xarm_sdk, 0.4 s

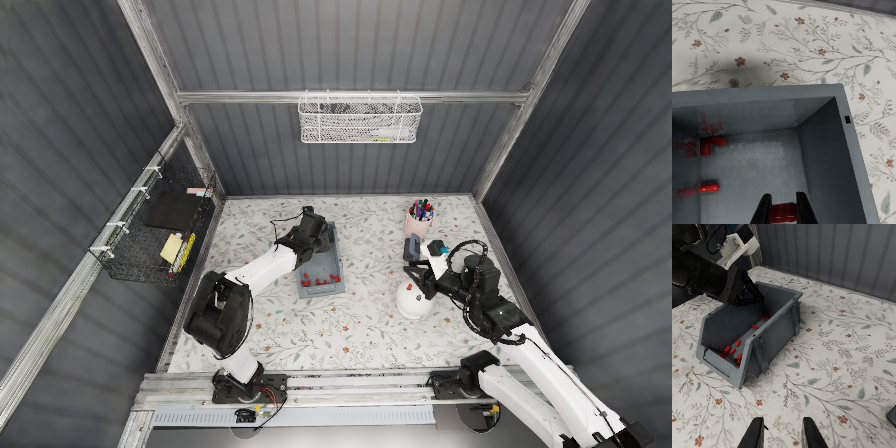R 245 -143 233, 66 68 -33, 68 -72 -12, 22. L 418 120 135, 69 -16 -70, -2 -98 20, 18. Camera -139 62 887, 64 0 -77, -2 -100 -1
right.set_servo_cartesian([245.4, -143.3, 232.5, -160.3, -69.5, 25.0])
right.set_gripper_position(192)
left.set_servo_cartesian([417.9, 120.1, 135.0, 164.4, -43.0, 9.5])
left.set_gripper_position(151)

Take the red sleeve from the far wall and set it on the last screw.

right.set_servo_cartesian([254.2, -71.5, 287.8, -70.8, -80.1, -46.2])
right.set_gripper_position(197)
left.set_servo_cartesian([359.0, 74.3, 245.4, 144.4, -35.5, 12.2])
left.set_gripper_position(114)
